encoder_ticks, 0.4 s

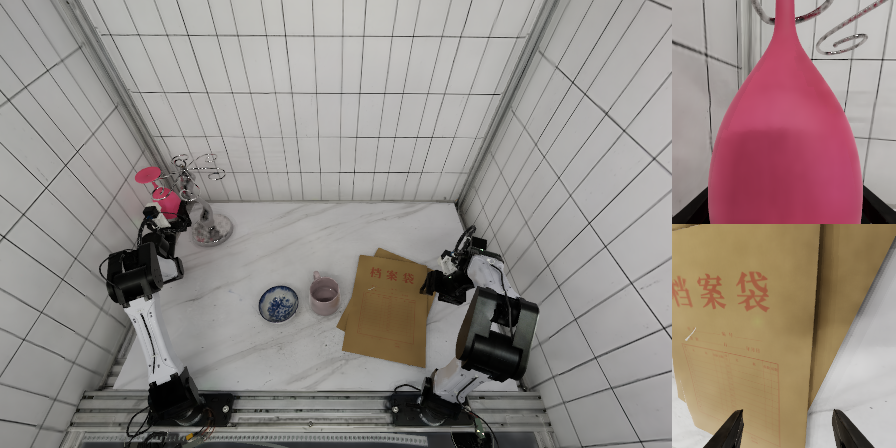R joints -21 92 61 -55 -22 -8, 288 -351 81, 18 31 -93, -18 -92 -34, 60. L joints 23 142 76 82 15 -7, 578 507 156, 96 13 27, 12 -99 5, 82. Camera -126 -59 899, 64 0 -77, 0 -100 0
1807,3100,2738,1428,1803,1956,60,2312,3662,2918,2982,2222,1966,82

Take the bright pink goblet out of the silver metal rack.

1807,3100,2738,1428,1803,1956,60,2312,3656,2919,2981,2222,1965,41
